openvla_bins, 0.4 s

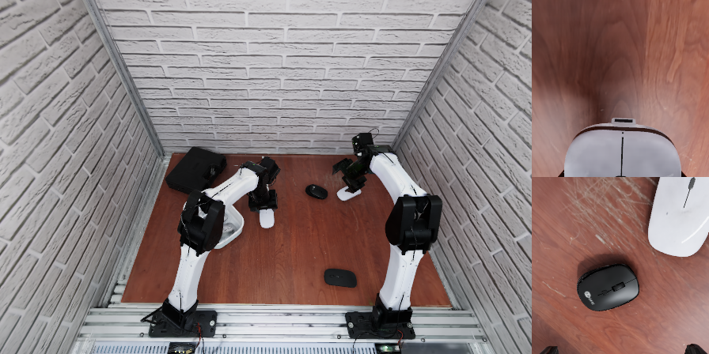R 301 16 954, -20 36 91, 55 81 -19, 78. L 3 130 947, 19 61 77, 98 -13 -14, 56. Camera 881, 1 -63 -77

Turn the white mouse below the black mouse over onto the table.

144 121 145 117 155 122 216 128 141 144 128 120 138 136
